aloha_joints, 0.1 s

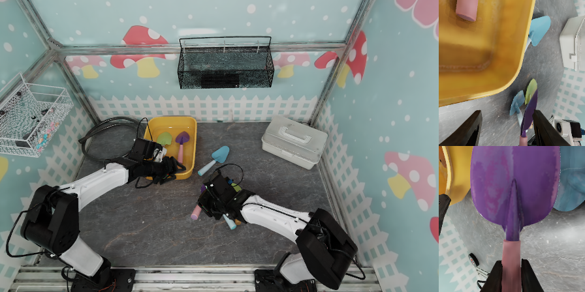R joints 48 82 47 -16 -9 82, 235 -18 98, 31 56 -77, -42 -64 -64, 20. L joints -22 96 63 -21 28 -48, 359 81 114, 31 -63 -71, 18 -69 70, 57. Camera -118 -86 887, 62 0 -78, 1 -100 0
[-0.378, 1.670, 1.096, -0.362, 0.494, -0.836, 0.61, 0.830, 1.429, 0.817, -0.276, -0.160, 1.430, 0.22]

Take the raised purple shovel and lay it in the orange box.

[-0.361, 1.518, 0.911, -0.092, 0.720, -1.074, 0.62, 0.718, 1.418, 0.760, 0.067, -0.379, 1.442, 0.00]
